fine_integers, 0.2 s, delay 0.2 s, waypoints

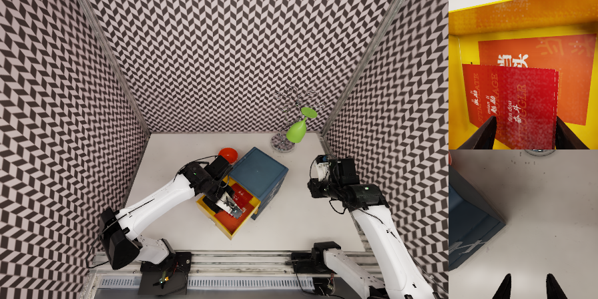R 234 -284 232, 56 6 -83, 9 -100 -1, 30. L 173 60 204, 2 -38 -93, -70 66 -28, 54. Camera -113 55 889, 63 2 -78, 1 -100 -2
23445,-28361,23178,-29670,-1232,-9107,2992,17344,6001,20393,11185,-27406,5476,5355

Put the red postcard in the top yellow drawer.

23488,-28416,23166,-29755,-1311,-9097,2988,16247,6666,19614,11120,-27203,4822,5485
